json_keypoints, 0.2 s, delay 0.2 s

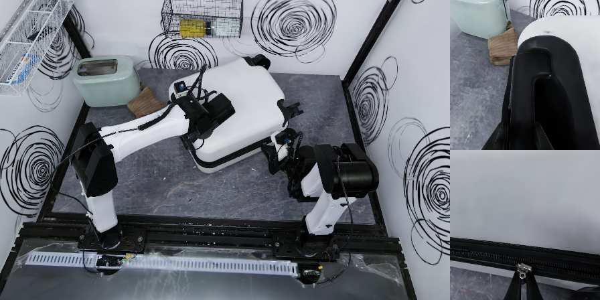R 318 -182 82, 72 64 -27, 65 -76 -7, 7. L 349 94 213, 68 40 -62, 49 -87 -2, 28. Camera -176 -43 894, 51 0 -86, 3 -100 2
{"right": {"points": [232.0, -258.8, 113.6, 309.6, -171.7, 82.6, 327.0, -191.9, 80.7]}, "left": {"points": [267.6, 46.6, 286.7, 361.0, 73.3, 212.3, 337.2, 115.5, 213.4]}}

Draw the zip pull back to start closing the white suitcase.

{"right": {"points": [219.5, -230.4, 117.8, 303.1, -148.1, 90.4, 317.1, -165.3, 90.4]}, "left": {"points": [268.1, 47.3, 281.4, 358.5, 76.8, 205.2, 337.6, 113.7, 206.5]}}
